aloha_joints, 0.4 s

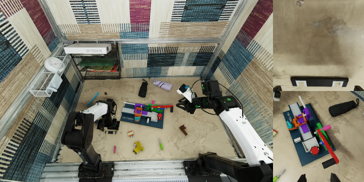R joints 8 67 71 -55 -31 -33, 282 -176 265, 44 58 -68, 79 -62 -2, 32. L joints -12 97 56 -58 1 -7, 232 253 27, -18 1 -98, -7 -100 0, 89. Camera -109 69 863, 63 0 -78, -2 -100 -1
[-0.210, 1.693, 0.977, -1.013, 0.025, -0.126, 1.00, 0.142, 1.174, 1.236, -0.963, -0.541, -0.569, 0.36]

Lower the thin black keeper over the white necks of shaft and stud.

[-0.222, 1.709, 0.927, -0.946, 0.023, -0.121, 1.00, 0.142, 1.174, 1.236, -0.963, -0.541, -0.569, 0.36]
